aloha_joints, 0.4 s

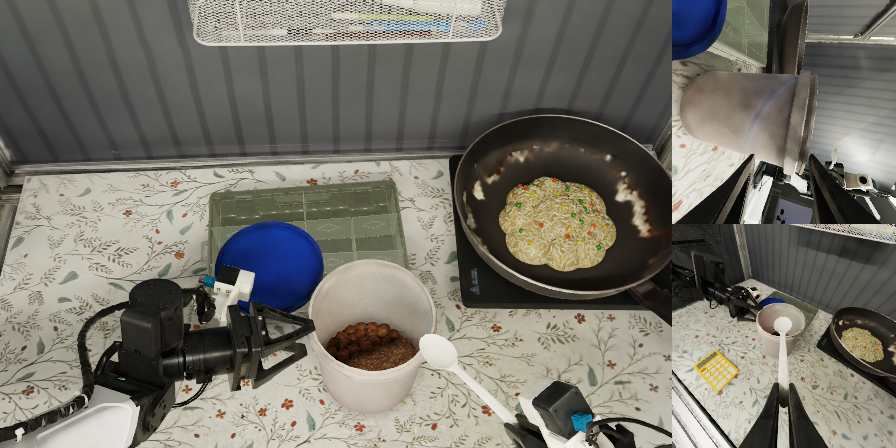R joints 33 35 51 -44 -1 -6, 195 -172 285, 73 50 -47, 60 -80 8, 10. L joints -17 98 44 32 55 -75, 348 51 152, 26 -94 -22, 11 -20 97, 56. Camera -5 -8 921, 56 2 -83, 1 -100 -1
[-0.305, 1.707, 0.770, 0.555, 0.961, -1.301, 0.59, 0.573, 0.607, 0.889, -0.760, -0.016, -0.101, 0.10]

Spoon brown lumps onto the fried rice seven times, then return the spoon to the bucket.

[-0.313, 1.717, 0.804, 0.577, 0.973, -1.316, 0.59, 0.573, 0.607, 0.889, -0.760, -0.016, -0.101, 0.00]
